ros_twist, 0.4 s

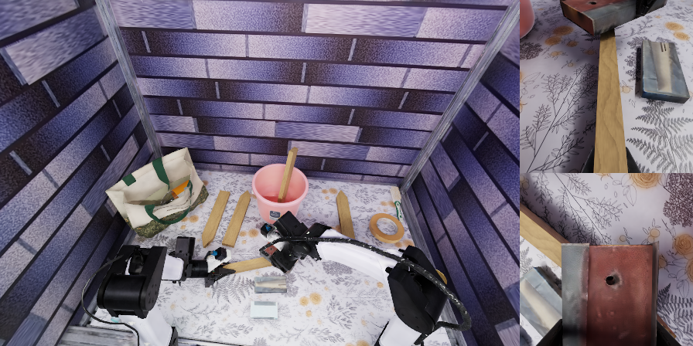R 275 -25 82, 24 30 -92, 77 -63 0, 62. L 258 145 25, 18 -88 -43, -98 -20 0, 18. Camera -115 51 885, 70 -1 -71, -1 -100 1

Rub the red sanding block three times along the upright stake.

right_twist: {linear: {x: 0.001, y: 0.000, z: 0.000}, angular: {x: 0.00, y: 0.00, z: 0.00}}
right_gripper: {position: 0.043}
left_twist: {linear: {x: 0.000, y: 0.000, z: 0.000}, angular: {x: 0.00, y: 0.00, z: 0.00}}
left_gripper: {position: 0.000}
